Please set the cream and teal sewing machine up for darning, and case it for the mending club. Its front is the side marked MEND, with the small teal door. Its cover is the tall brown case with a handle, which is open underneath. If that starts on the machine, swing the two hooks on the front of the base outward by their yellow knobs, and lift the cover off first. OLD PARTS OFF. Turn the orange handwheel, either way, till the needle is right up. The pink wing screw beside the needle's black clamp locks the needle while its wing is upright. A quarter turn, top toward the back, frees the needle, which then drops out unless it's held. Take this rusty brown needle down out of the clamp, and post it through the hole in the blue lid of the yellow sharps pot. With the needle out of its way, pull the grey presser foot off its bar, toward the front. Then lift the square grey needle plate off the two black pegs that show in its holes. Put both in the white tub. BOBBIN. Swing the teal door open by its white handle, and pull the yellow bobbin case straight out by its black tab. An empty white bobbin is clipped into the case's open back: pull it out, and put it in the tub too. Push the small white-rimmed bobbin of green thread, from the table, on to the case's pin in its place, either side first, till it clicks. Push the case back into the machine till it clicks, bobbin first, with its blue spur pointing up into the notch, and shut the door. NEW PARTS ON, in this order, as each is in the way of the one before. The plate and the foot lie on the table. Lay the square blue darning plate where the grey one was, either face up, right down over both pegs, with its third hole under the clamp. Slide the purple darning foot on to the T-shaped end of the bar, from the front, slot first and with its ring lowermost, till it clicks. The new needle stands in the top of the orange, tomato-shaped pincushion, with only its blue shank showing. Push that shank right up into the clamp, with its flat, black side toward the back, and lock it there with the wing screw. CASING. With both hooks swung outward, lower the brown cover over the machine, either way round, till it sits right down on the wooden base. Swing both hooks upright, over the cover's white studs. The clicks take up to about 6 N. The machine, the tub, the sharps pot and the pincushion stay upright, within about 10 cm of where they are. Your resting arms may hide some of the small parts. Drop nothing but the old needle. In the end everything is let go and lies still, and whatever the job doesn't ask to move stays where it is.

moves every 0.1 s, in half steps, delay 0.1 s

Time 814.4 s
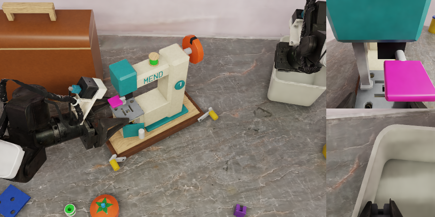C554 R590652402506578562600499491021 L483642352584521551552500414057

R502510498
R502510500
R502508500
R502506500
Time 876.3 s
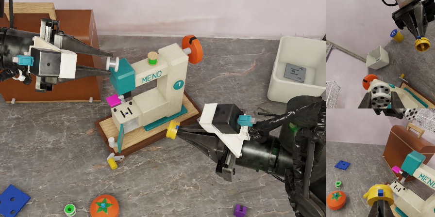C554 R509611319409521537530470591006 L482587336596525509487575436021

R446528516534494450494 L491500505490500499490
R448532512534492450494 L493504505490500499490
R453536509532490449494 L493504505490500499490
R453538505532490449494 L493504505490500499490
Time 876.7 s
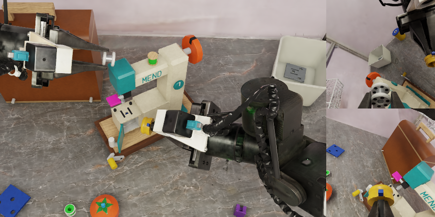C554 R499613322414535537516449585006 L482587336596525509487575435021

R454536499532488449494 L494504503490500501490
R454536495534486450494 L496500502494500499490
R459536493532484451494
R461536491532482451494
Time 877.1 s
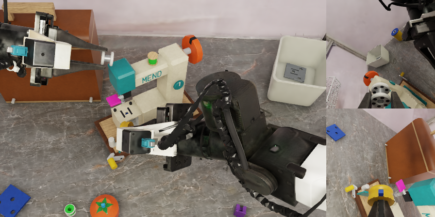C554 R490617322420547537496434575006 L481588337596525509487573433021

R463536488532480451494
R462534483532480451494
R464534480532478451494
R466534478532478453494
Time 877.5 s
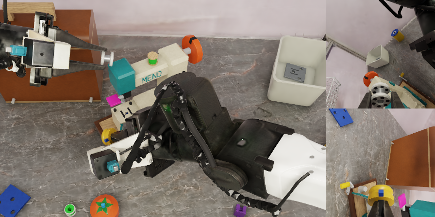C554 R482621320427557538474426562006 L481588337597525508487573432021

R470536478532476453494
R473536477530476453494
R473534473530476453494
R473532471530474453494
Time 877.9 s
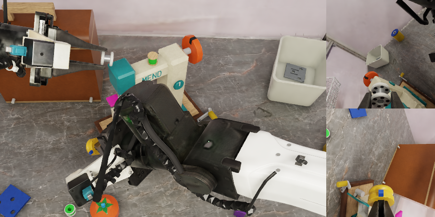C554 R476624317434565539452425545006 L481588337597525508487573432021

R478534467530474453494
R480536467530472451494
R484538466528472451494
R486540466526472449494
